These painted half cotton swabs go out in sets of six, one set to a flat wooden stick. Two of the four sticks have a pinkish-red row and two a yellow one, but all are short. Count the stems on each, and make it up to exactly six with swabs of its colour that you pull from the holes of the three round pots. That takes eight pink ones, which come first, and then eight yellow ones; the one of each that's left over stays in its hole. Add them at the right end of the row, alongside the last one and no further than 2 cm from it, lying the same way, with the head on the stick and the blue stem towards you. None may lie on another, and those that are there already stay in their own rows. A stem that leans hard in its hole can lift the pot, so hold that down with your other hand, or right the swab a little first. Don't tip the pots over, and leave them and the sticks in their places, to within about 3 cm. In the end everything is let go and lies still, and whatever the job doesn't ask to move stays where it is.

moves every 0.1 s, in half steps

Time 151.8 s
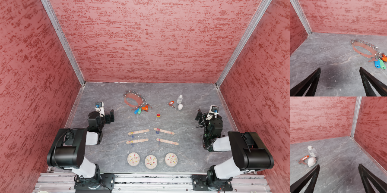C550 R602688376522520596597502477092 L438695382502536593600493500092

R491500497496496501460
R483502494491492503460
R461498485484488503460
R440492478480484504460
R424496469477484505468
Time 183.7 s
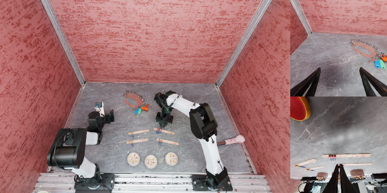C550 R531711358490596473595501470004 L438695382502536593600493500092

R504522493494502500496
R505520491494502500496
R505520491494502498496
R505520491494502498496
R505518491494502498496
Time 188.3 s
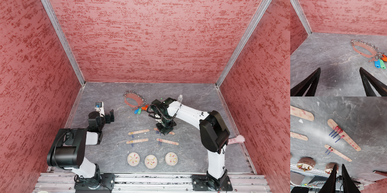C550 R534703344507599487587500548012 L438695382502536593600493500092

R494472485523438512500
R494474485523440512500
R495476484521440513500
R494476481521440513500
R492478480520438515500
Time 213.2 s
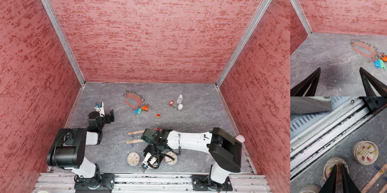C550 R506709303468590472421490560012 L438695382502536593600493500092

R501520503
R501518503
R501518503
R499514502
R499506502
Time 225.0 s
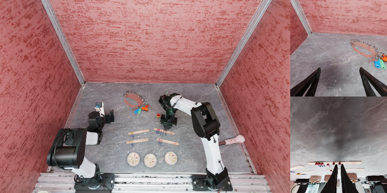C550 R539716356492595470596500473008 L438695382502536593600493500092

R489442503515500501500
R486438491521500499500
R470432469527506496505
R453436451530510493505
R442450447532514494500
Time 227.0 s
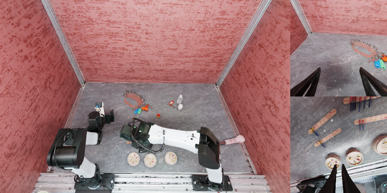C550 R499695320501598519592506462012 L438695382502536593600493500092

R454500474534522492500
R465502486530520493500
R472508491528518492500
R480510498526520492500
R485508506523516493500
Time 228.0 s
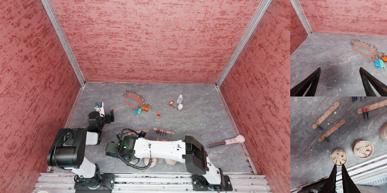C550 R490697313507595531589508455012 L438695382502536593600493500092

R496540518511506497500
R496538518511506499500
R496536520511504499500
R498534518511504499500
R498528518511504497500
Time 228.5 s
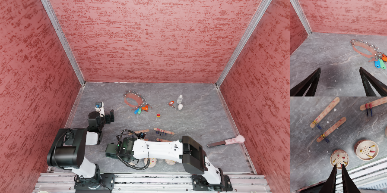C550 R489701313507595531589508454012 L438695382502536593600493500092

R501524517511504497500
R501520517511504497500
R500516519511504499500
R501516517511504499500
R501516517511504499500
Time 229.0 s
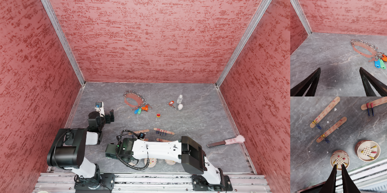C550 R489702314508594532589508454012 L438695382502536593600493500092

R502514513509504499500
R503512511507504498500
R502506507
hold
hold
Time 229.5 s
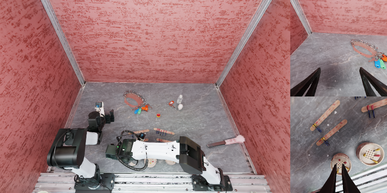C550 R489704315509593535588510453012 L438695382502536593600493500092

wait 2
R501508498
R501516496
R499524496
R497528497
R494522498
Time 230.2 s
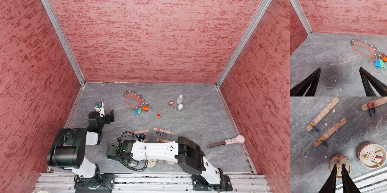C550 R490707315510593535588509453012 L438695382502536593600493500092

R494520498
R492518497
R494518498
R494516498
R494516498
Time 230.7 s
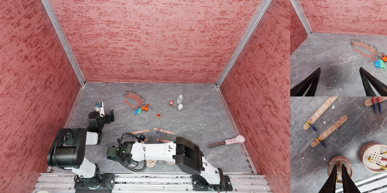C550 R489710315509593536588509453012 L438695382502536593600493500092

R494516498
R496514499
R497510497
R497506497
R499502497
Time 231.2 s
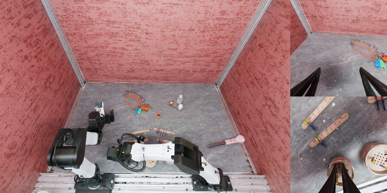C550 R489712315509593536588509453012 L438695382502536593600493500092

R499502497
hold
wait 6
R499500497500498500487
R499500497500498500487
hold
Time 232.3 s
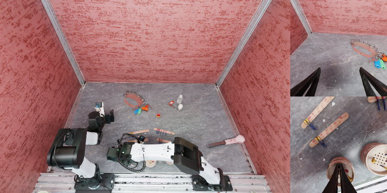C550 R489712315509593536588509453004 L438695382502536593600493500092

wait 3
R499494502511500493496
R499486504523500487496
R501482504533500482496
R504480508539500479496
R510470514530504485496
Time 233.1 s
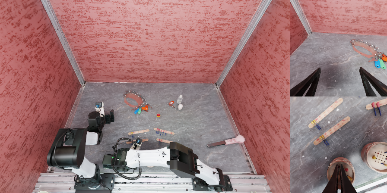C550 R487712314515586548590509457004 L438695382502536593600493500092

R513460519522506490496
R516444528513506498496
R515434537510504501496
R514432534508504503496
R514426534505502504496
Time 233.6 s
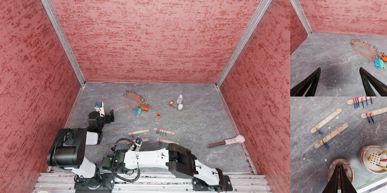C550 R488710315518583552590508457004 L438695382502536593600493500092

R519416532501500504496
R526410530494498506496
R539404536481494513496
R555408539469488517496
R571430540460484518496
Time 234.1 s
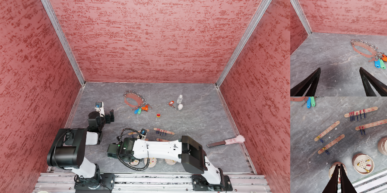C550 R496698322515588545590507457004 L438695382502536593600493500092

R569450540457480522496
R545470523466480520496
R540484519466478520496
R542490520463478522496
R535486516468480521496
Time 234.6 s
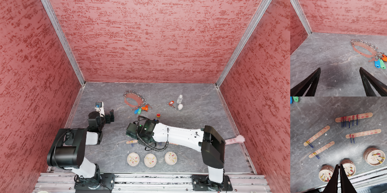C550 R511696329508597524593502463004 L438695382502536593600493500092

R543482523467482523496
R546482519463480522496
R542486512467480518496
R547496516465482516496
R552508509462480513496
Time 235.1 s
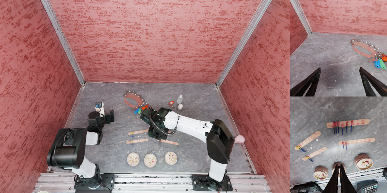C550 R522698336501600504595501468004 L438695382502536593600493500092

R551512504463482511496
R552516515458482513496
R551526519453480516496
R537538514453480516496
R518536508459482516496
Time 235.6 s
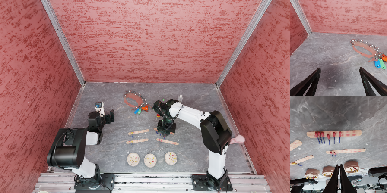C550 R534706342499598480597496474004 L438695382502536593600493500092

R497514497473484517496
R489510490484488516496
R489508490492494512496
R490514492494498511496
R494520492495500509496
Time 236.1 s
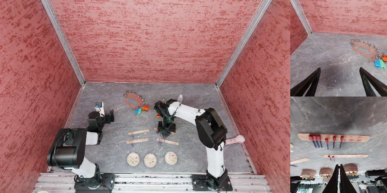C550 R534711341497596473598498481004 L438695382502536593600493500092

R496522494494502506496
R493518496496502507496
R491516497496502507496
R493512496496502507496
R493512496496502505496
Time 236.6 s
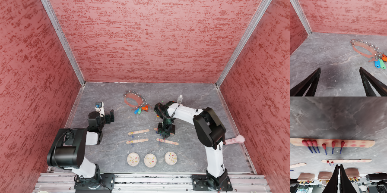C550 R534714341497596473598498481004 L438695382502536593600493500092

R495514496496502505496
R496510494496502505496
R496506494494502504496
R494500494494502504496
R493498496496502505496
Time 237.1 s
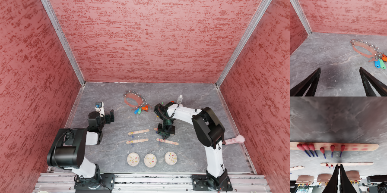C550 R534716341497596472598498481004 L438695382502536593600493500092

R493496496496502505496
R493496496496502505496
R495496496496502505496
R497496497
R499496497
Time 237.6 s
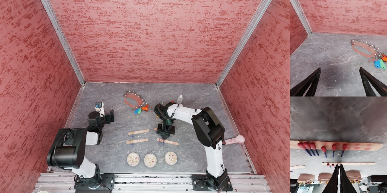C550 R534716341495596471598499480004 L438695382502536593600493500092

hold
hold
hold
hold
R501498498500500500514
R500498500500500500505
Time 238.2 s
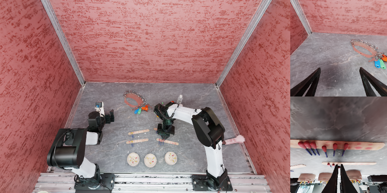C550 R533716341494595471598500480006 L438695382502536593600493500092

hold
hold
hold
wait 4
R496476505503500503500
R492454510507500504500
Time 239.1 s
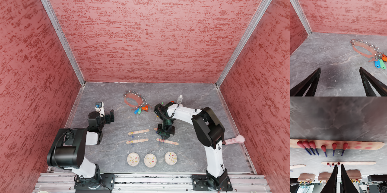C550 R534716340495595470598499480008 L438695382502536593600493500092

R495442503516504503500
R496434499527506501500
R504432487538514500505
R510442476545520498505
R514452475550526495500
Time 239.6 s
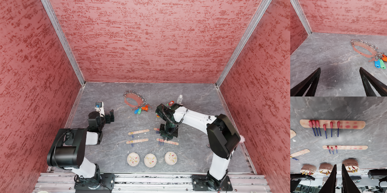C550 R535704334493599485597503476012 L438695382502536593600493500092

R512456483556532497500
R514462484556534497500
R514468484558536498500
R520472479556538495500
R525474477555540493500
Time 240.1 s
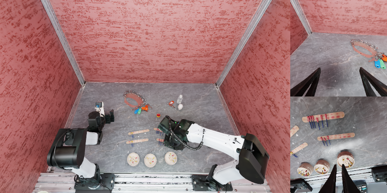C550 R540698322497599513594507466012 L438695382502536593600493500092

R527478475555542493500
R529480476556542491500
R530488478551540492500
R530494485547538492500
R527496501537532497500
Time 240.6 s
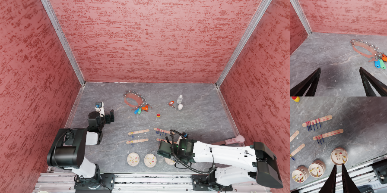C550 R543697312506594534589510456012 L438695382502536593600493500092

R516504514527524501500
R507510523520518502500
R499516523516512503500
R492518523516508503500
R489518522514506502500
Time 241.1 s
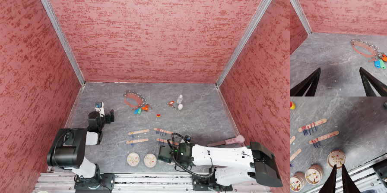C550 R546700312511591539585511449012 L438695382502536593600493500092

R489516522514504502500
R489514520513504504500
R494516519511504504500
R494514519512504502500
R494508519512504502500
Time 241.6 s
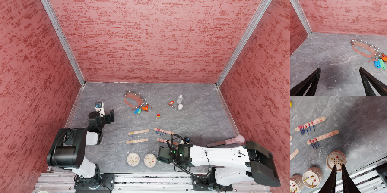C550 R545703312511591539585512449012 L438695382502536593600493500092

R492504518512504502500
R494500519512504502500
R496500518512504502500
R496500518512504502500
R498500514510504501500
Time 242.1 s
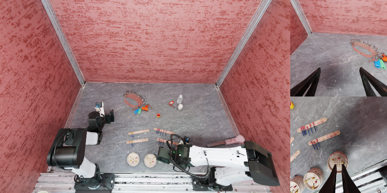C550 R545704313511591541585513449012 L438695382502536593600493500092

R498500512508502501500
R499498508
R501500503
R500500500
hold
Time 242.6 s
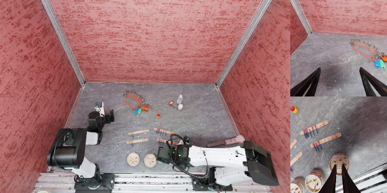C550 R545704314511589544584516448012 L438695382502536593600493500092

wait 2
R499508502
R501516504
R500526506
R498528506
R496520505
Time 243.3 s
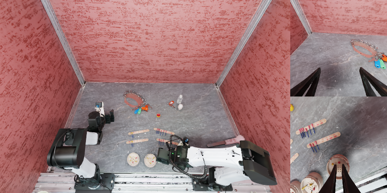C550 R545707314511589544584515448012 L438695382502536593600493500092

R494516504
R494516504
R497520503
R499514504
R499514504
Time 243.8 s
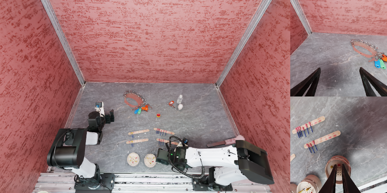C550 R545710315511589544584516448012 L438695382502536593600493500092

R497514503
R499512502
R499508502
R499502504
R499502502
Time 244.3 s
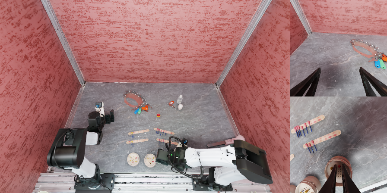C550 R544712315510589545584516448012 L438695382502536593600493500092

hold
hold
R502502501497498497487
R502502501499500497487
hold
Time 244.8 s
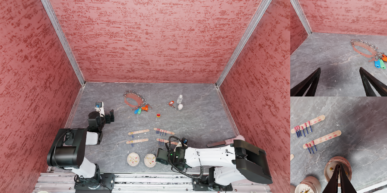C550 R544712315510589545584516449004 L438695382502536593600493500092

hold
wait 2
R496494499502500486496
R493488496506500475496
R495484496511500466496
R502484494514500465496
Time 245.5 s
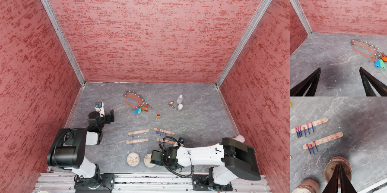C550 R543711316522585548586506450004 L438695382502536593600493500092

R508476496509502478496
R509468497508504490496
R515462501506504496496
R515458505
R516454508
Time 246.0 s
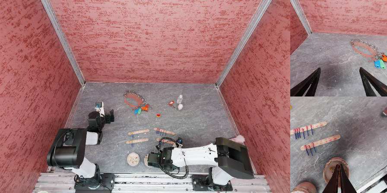C550 R544709316529582549586500449004 L438695382502536593600493500092

R516450508
R519444506499498504496
R522438505494496504496
R516432508482486511496
R510432508472476516496
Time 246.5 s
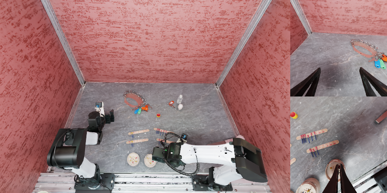C550 R548700318525585547587502450004 L438695382502536593600493500092

R492442518464468520496
R472454527461462521496
R460478531456458519496
R454494531454454518496
R455502529451454515496
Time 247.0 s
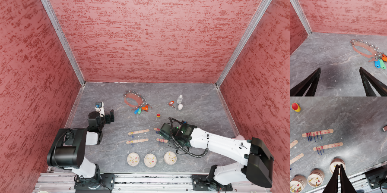C550 R547695327513595527593498463004 L438695382502536593600493500092

R453504527450454517496
R451500528451454520496
R452500524451454522496
R455504523451456520496
R458506520450458517496
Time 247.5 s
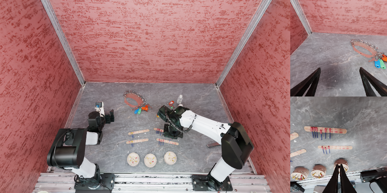C550 R541699337504600499599496484004 L438695382502536593600493500092

R463514515451460515496
R470518509449460515496
R478526497454466512496
R484528491461470510496
R487528481472480508496
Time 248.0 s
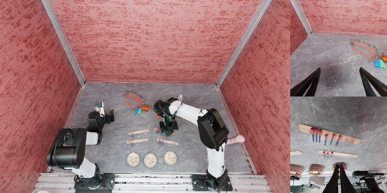C550 R538708342505596474600496505004 L438695382502536593600493500092

R489522482482488509496
R489516484491494510496
R490512486495498509496
R492516487496500507496
R489516488496500507496
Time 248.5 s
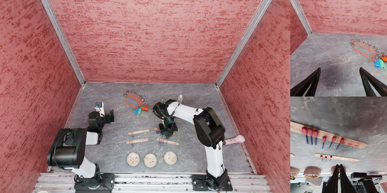C550 R538712341505596471600497509004 L438695382502536593600493500092

R488516492496500507496
R489514490496502507496
R490514491494502506496
R491514489494502504496
R490510491494502504496
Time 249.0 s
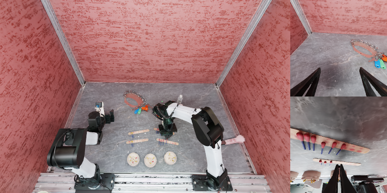C550 R538715341505596471600497509004 L438695382502536593600493500092

R491504489496502505496
R491500489496502507496
R492498487496502505496
R491494489496502505496
R491494489496502505496
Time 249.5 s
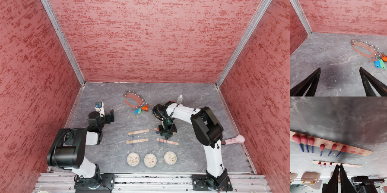C550 R538716341505596471600498509004 L438695382502536593600493500092

R491494489496502505496
R492494491
R494494494
R496492499
R498494499
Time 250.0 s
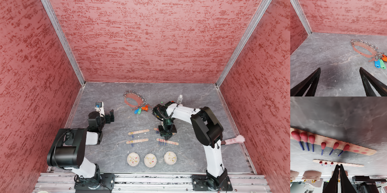C550 R537716340503595469600500509004 L438695382502536593600493500092

R500494500
R500494500
R500494500
R499494502
R501494503
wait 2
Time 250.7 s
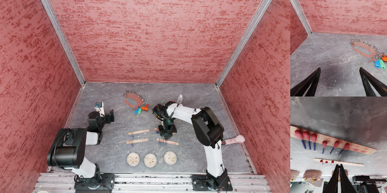C550 R537716340503595469600500508004 L438695382502536593600493500092

hold
hold
R500500500500498500514 L504500493496508501460
R500500500500498500505 L509500486493518502460
L528500467488532504460
L540498450484542505460
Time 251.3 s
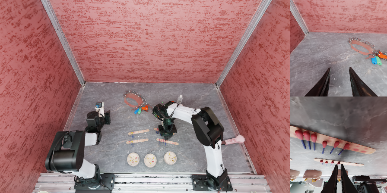C550 R537716340503595469600500508007 L439694380509538592600494493034

R499484504502500501500 L556504432481548506469
R496466507505500504500 L567518419477550507489
R492458510507500504500 L565532418475544506500
R496450511509500503500 L564538414472542508500
R503452509511502499500 L565536410472544508500
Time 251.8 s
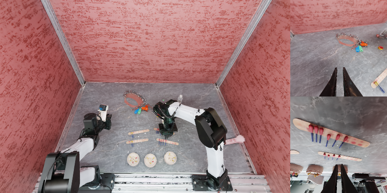C550 R537710340501596472600502508007 L448691369529544585595497469013

R510460508509504497500 L562534415475540506500
R528454503512502496506 L563534411474540508500
R544446502514502496506 L564538407473542510500
R549448499512500496500 L559536412474538508500
R565454502512502496500 L557534409476538509500
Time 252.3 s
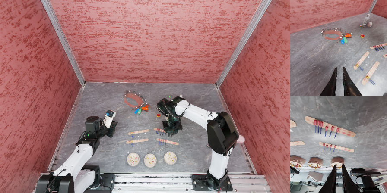C550 R542699340500598480600502507012 L459691356544552573586499449013

R573464503512500496500 L558534407475540511500
R571474502510500495500 L553530414477538511500
R573476509514498496500 L552528412477538511500
R574480518518498497500 L554522413477538511500
R568486518516498497500 L549514421482534511500
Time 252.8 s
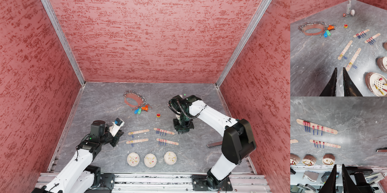C550 R556692340500599488600501503012 L470694341555562556572499430013

R571488521518498497500 L548508423484534511500
R573490520520496498500 L546504425487532515500
R570494519518496497500 L541502433489530515500
R573494522520496498500 L539502433489528515500
R574494524520494498500 L537506432490528518500
